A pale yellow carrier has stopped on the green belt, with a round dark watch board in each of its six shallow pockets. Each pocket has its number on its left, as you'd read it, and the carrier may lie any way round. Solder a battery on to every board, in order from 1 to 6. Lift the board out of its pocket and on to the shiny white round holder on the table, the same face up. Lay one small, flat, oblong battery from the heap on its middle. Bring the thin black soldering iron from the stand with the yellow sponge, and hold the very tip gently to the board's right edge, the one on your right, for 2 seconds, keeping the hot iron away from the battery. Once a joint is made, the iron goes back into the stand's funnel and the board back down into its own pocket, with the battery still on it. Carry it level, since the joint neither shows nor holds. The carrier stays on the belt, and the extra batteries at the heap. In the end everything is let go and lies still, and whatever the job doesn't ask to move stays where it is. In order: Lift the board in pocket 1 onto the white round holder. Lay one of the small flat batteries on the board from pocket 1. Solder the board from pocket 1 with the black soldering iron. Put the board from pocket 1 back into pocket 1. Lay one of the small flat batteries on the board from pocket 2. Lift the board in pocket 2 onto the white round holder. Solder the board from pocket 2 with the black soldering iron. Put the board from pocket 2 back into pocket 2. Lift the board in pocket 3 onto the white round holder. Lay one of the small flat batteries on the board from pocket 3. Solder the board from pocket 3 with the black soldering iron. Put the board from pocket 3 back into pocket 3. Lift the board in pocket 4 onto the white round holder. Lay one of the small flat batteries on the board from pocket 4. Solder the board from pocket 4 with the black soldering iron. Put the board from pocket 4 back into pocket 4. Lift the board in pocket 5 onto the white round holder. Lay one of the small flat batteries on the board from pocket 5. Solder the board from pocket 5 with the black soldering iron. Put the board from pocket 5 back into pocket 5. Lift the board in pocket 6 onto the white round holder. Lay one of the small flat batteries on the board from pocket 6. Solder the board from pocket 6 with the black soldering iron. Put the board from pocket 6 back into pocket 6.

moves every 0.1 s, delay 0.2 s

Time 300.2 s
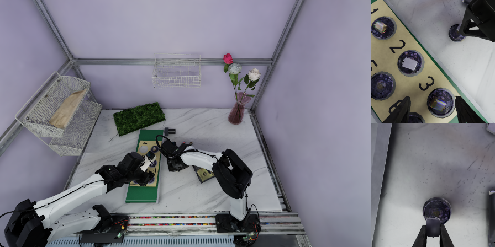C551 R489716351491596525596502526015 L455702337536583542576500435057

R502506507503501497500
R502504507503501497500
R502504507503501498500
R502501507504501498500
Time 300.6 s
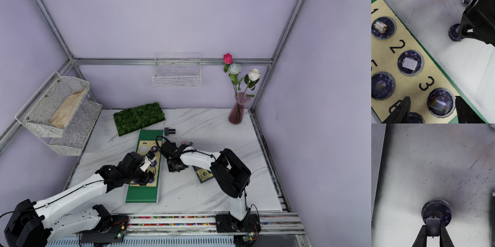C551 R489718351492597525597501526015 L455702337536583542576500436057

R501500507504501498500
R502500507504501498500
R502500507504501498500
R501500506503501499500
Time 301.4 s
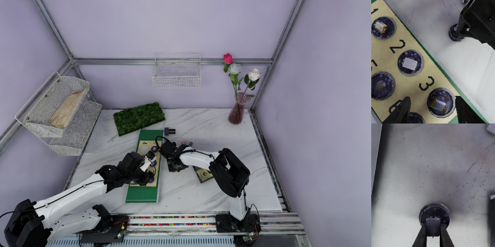C551 R489719352494596527597499525015 L455702337536583542576500436057

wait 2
R501502499
R501504499499500499500
R502506499
R502507499499500498500
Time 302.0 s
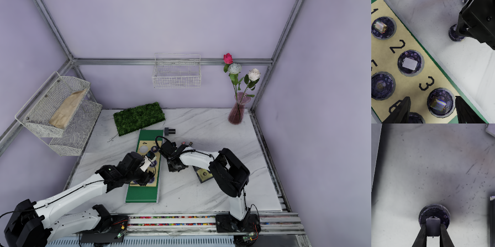C551 R489719352494596527597499525015 L455702337536583542576500436057

R501504499
R501502499
R500501500499500499515
R500500499499500500515
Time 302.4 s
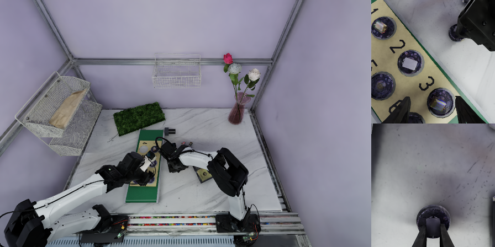C551 R490721352495596527597498525015 L455702337536583542576500436057

R500500499500500500510
hold
hold
hold
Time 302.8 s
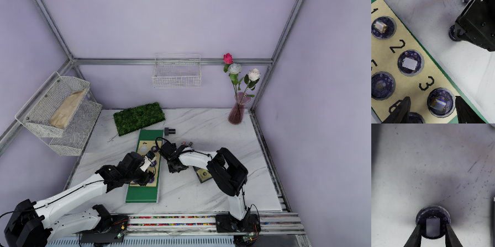C551 R490721352496596526597497525029 L455702337536583542576500436057

R499487501501500501500
R498476501502500503500
R500456501503500504500
R500435502505500506500
R513428498505500506522
R528433493504501504522
R548446484501501501512
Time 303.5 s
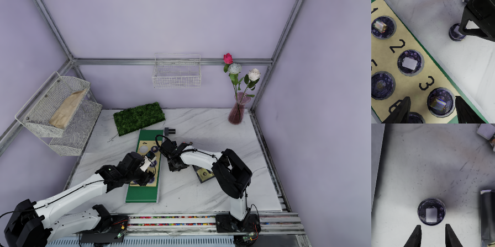C551 R490712352494596528597499525034 L455702337536583542576500436057

R559456480
R565462476498499497500
R563463474498498497500
R556465474498497498500
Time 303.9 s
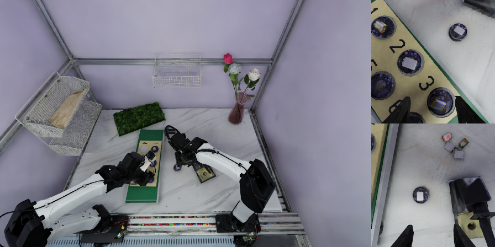C551 R503693349490594533598502521051 L455702337536583542576500436057

R552469474498497498500
R543477476496496498500
R534485479495496498500
R521492483495495498500
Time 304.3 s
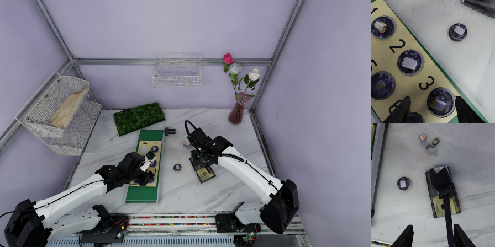C551 R520681345491593536598502519051 L455702337536583542576500436057

R511502488496495499500
R506507491497496499500
R505510494497497500500
R503509496498497500500
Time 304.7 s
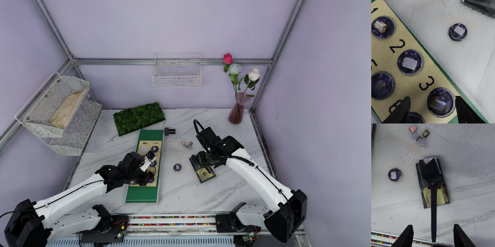C551 R527679341494594532598500520051 L455702337536583542576500436057

R500507498499497501500
R497506500500497502500
R496506501500498502500
R496504501500498502500
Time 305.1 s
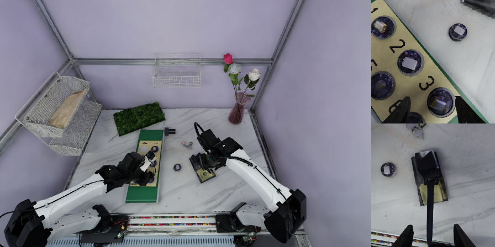C551 R529683340496596529598498521051 L455702337536583542576500436057

R496503501
R496504501499498501500
R497504501
R497503501
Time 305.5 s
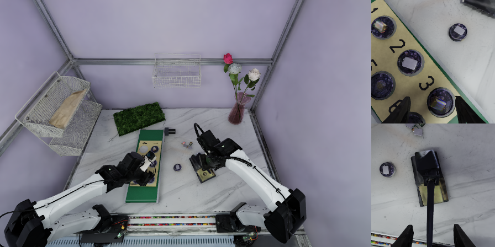C551 R529684340496596529598498521051 L455702337536583542576500436057

R497501500
R497501500
R497500500
R498500500
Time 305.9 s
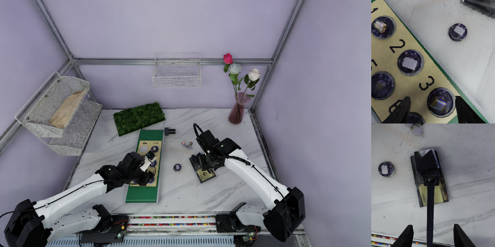C551 R529685340497596528598497521051 L455702337536583542576500436057

hold
hold
hold
hold
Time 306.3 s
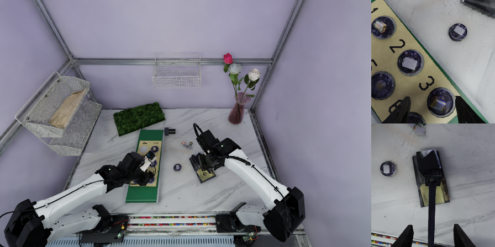C551 R528685340495596528597498523051 L455702337536583542576500436057

R499505501500500501500
R498510502501501502500
R495521505501501503500
R493526508503502504500
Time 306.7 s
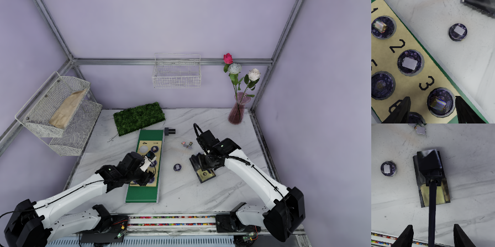C551 R528686340495596528597499523051 L455702337536583542576500436057

R492522510504502505500
R492518510504502504500
R493514510504502504500
R495514508503502503500
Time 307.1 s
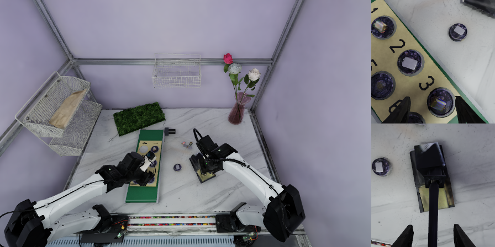C551 R528695340494596527597500523051 L455702337536583542576500436057

R496510505502502502500
R498503501501502501500
R499498499500502500500
R501497495
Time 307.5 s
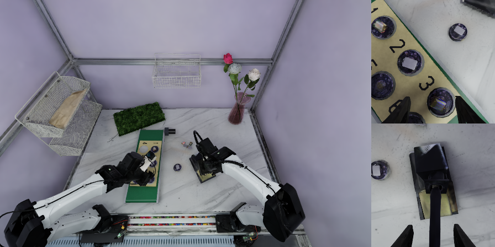C551 R527699341492595529597501523051 L455702337536583542576500436057

R503496494499502498500
R504494491499502497478
R505492489498502497478
R505492492499502497488
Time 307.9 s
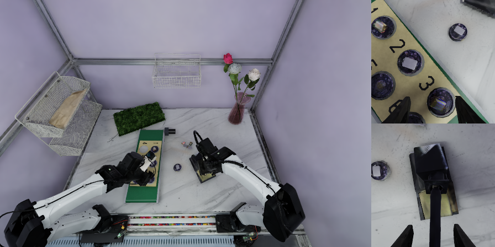C551 R527700341492596529598501522046 L455702337536583542576500436057

R504492496500503498500
R502492499501502499500
R501491500
R500491501
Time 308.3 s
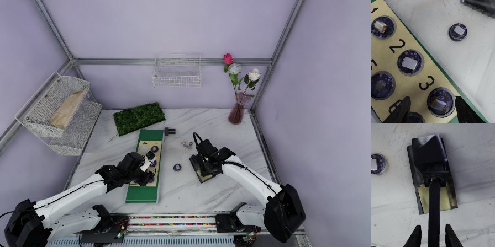C551 R528700338494596526598500522030 L455702337536583542576500436057

R500491501
R500492501
R500494501
R501498501
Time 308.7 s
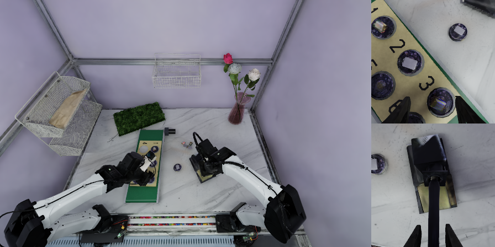C551 R528699338494596527598500521030 L455702337536583542576500436057

hold
hold
hold
R500500500500500500470
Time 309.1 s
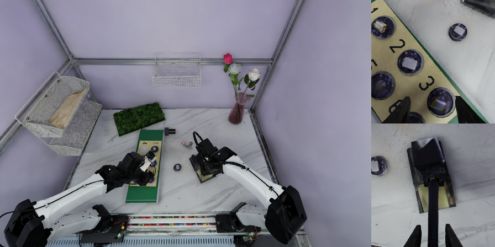C551 R528697338495596528598499520030 L455702337536583542576500436057

R500500500500500500470
R500500500500500500487
R500500500500500500487
R500500500500500500487
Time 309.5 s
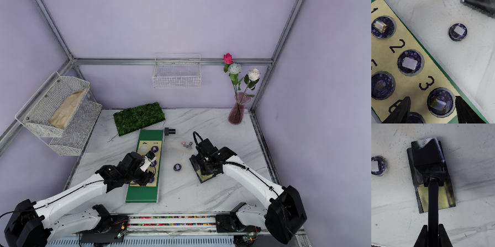C551 R528697338495596528598499520012 L455702337536583542576500436057

R501498499
R502496497
R503493495
R503490493
R503489492
R503489492
R503489492
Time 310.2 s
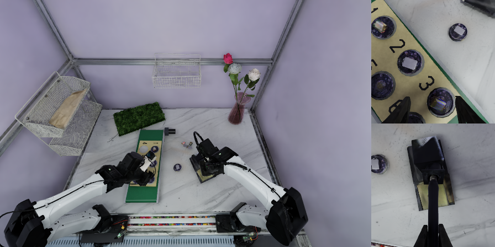C551 R529696337495596527598499520012 L455702337536583542576500436057

R503490491
R502490491
R502490491
R502490492
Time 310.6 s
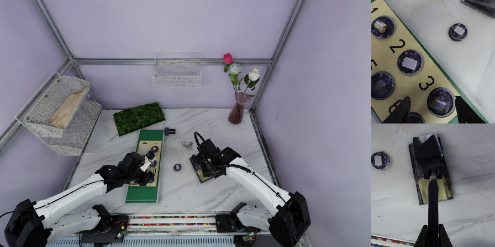C551 R530693334495596527598499521012 L455702337536583542576500436057

R503490492
R503490492
R503490491
R503490491
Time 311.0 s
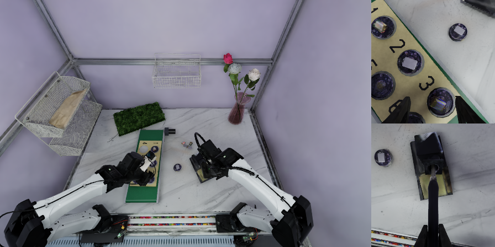C551 R530690332495596527598500521012 L455702337536583542576500436057

R503490491
R504490491
R504491491
R505487487
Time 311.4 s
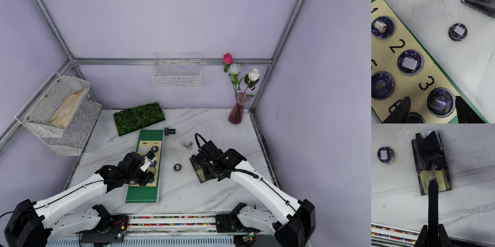C551 R530687329494596528598500521012 L455702337536583542576500435057

R505484484
R506479480
R507477478
R505481484499499498490
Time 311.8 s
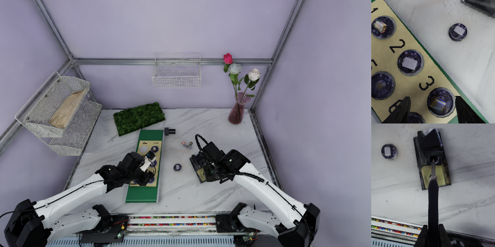C551 R531683326494596528598500521012 L455702337536583542576500435057

R502486490499497498490
R493490501500491498490
R485492508501486498490
R480494512502483499490
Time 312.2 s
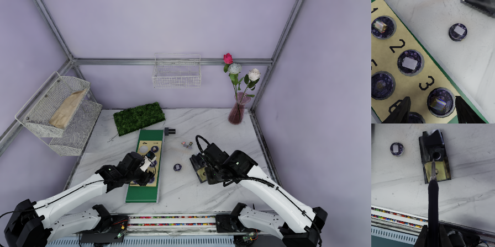C551 R531676322492595529597501524012 L455702337536583542576500435057

R478497513502482500490
R475507514502480502490
R472516515502479503490
R469526518503477503490
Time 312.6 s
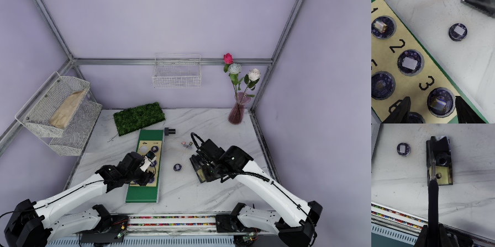C551 R527674324491595528593498536012 L455702337536583542576500435057

R468534518502475503490
R472528516502479503490
R473525516503481504490
R475521514504483505490
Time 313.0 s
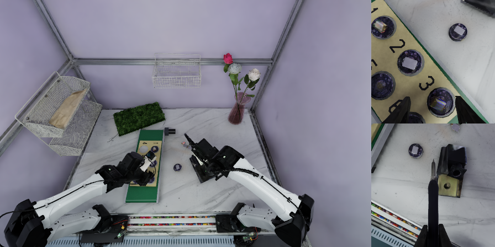C551 R520681328486595527585498553012 L455702337536583542576500435057

R478522512503485504490
R484522509501489503490
R488520506500493502490
R492519504499495502490
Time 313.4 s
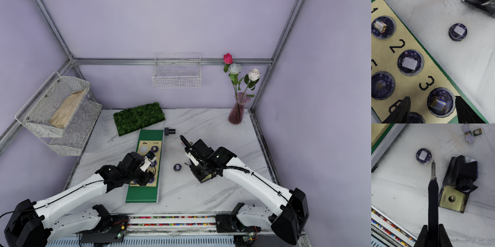C551 R515687332481594527576497565012 L455702337536583542576500435057

R494518502499497502490
R495517502499497501490
R495515501499497501490
R495515501498498500490
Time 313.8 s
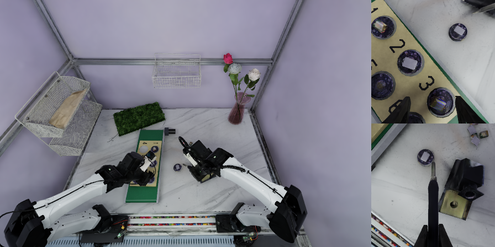C551 R514691333480594526574497567012 L455702337536583542576500435057

R496516500497498500490
R497515500497498500490
R498512499497498500490
R497509499498498501490
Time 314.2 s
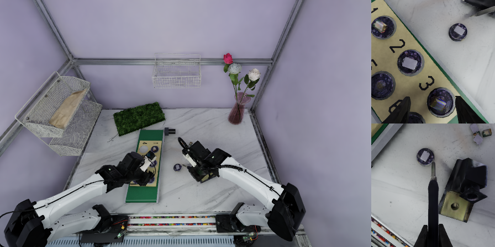C551 R514693333481595525574497567012 L455702337536583542576500435057

R497508499
R497508499
R497508499
R498507499
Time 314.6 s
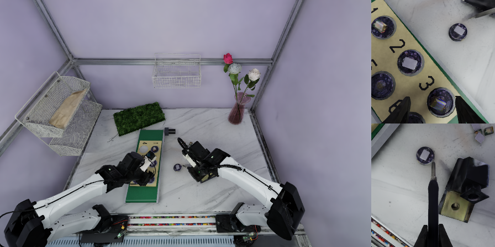C551 R513694333481595525574497567012 L455702337536583542576500435057

R499505499
R499502500
hold
hold
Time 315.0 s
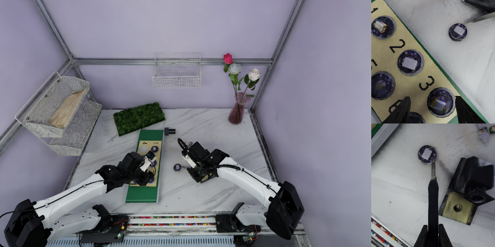C551 R513696333480595523573499568012 L455702337536583542576500435057

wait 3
R501502500499500499490
R501504499498500498490
R501506499498500498490
R501506499498500498490
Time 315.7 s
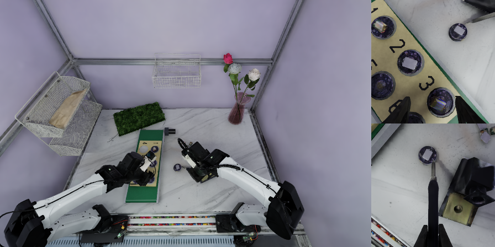C551 R513696333480595523573499568012 L455702337536583542576500435057

R500503499
hold
hold
hold
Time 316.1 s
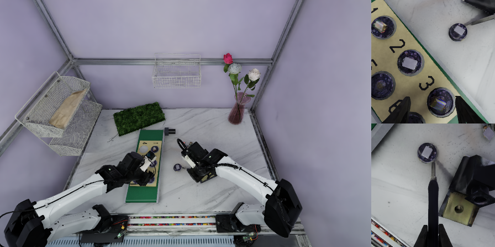C551 R513698333481596521573499568012 L455702337536583542576500435057

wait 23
R501496500501500501490
R500492500503500502490
R502481498503500503490
R504471496504500503490
R511459492502504502490 L504500502500501501500
R516451489501508500490 L509500504499501502500
R516458489500508499490 L509500505
R522463486499513498490 L522498512498502503500
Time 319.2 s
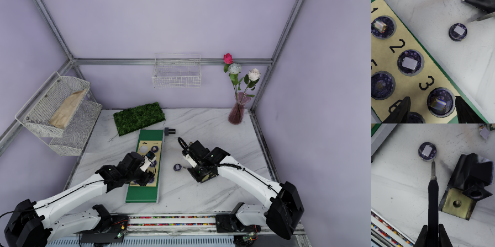C551 R514692332481596521574499568012 L455702337535584542576500435057

R527467484499517498490 L532496518497503503500
R524472486500515499490 L530496518498503503500
R520474489502514500490 L531498518497502503500
R518479491502512500490 L532499518497502504500
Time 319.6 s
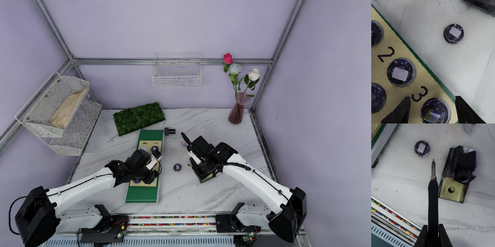C551 R519682329485597521581500558012 L462704339533587537574500432057

R517480492503512500490 L540500521496503505500
R513482494503509501490 L530501516497503504500
R515485494504511501490 L527507513496502505500
R517490493504513501490 L527512512495503506500
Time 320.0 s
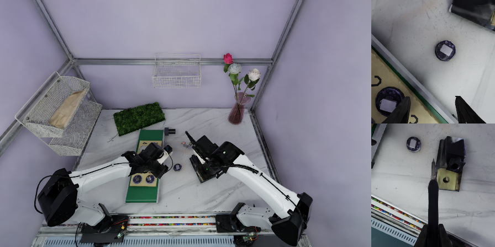C551 R523678326489597521587499549012 L473704345532589532571500429057

R519493492504514501490 L532515514494503507500
R521498491504515500490 L531517514495503506500
R522503490503515499490 L525516510495503506500
R520506491502514499490 L519514507496503505500
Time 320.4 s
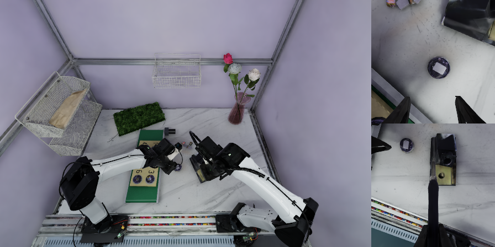C551 R527675325491597524592499538012 L483707350529592527568500427057

R516505494502511499490 L512516504496502504500
R512503497503508500490 L507517501497501503500
R509502499503506500490 L504517499498501503500
R508501500503505500490 L505515500
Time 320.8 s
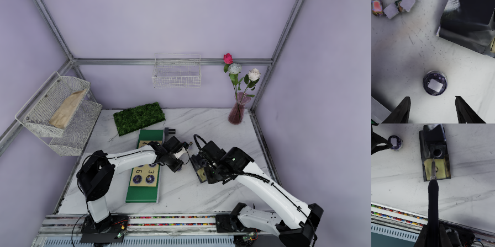C551 R531677322495597524596498527012 L489712353526594524567500426057

R507501501504505500490 L506514501
R507500501504504500490 L505513501
R505501503504503500490 L504514501
R504502506504502500490 L503515500
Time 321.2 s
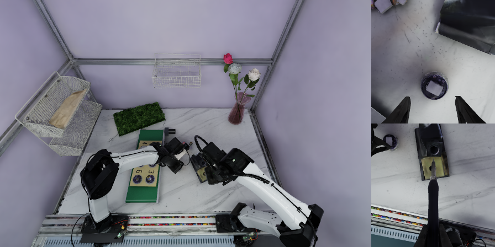C551 R532679321496597524597498524012 L489715353525594522567500426057

R503503507504501501490 L502517499
R502501507504501501490 L500516498
R501499506504501501490 L499514497
R501498504504500501490 L500511497
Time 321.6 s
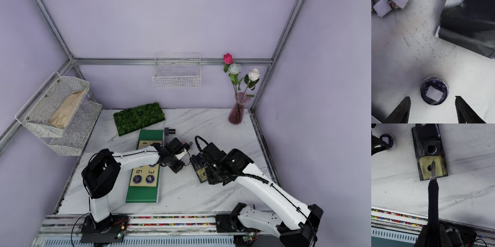C551 R533680322497597524598497522012 L490716354526594523567500426057

R501498504504500501490 L500511497
R501498504504500501490 L499511497
R501498503504500500490 L499511497
R502498503503500500490 L499510497
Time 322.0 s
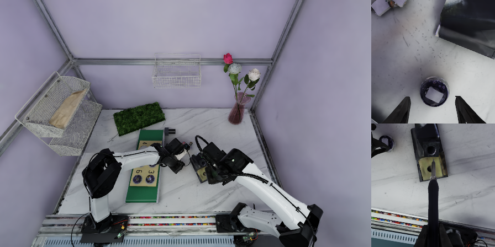C551 R533680322497597524598497521012 L490717354526594523567500426057

R502498502 L499506498
R502499501
hold
hold
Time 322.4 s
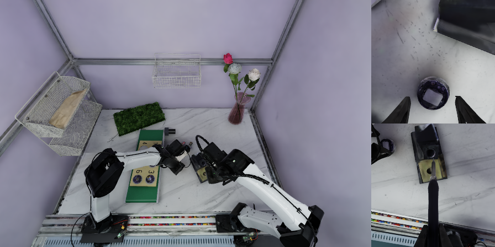C551 R533680323497596527598497521012 L490719353524595522566500425057

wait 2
R498503502
R497506505
R496508506499500501490 L499502501
R495508507 L499504501
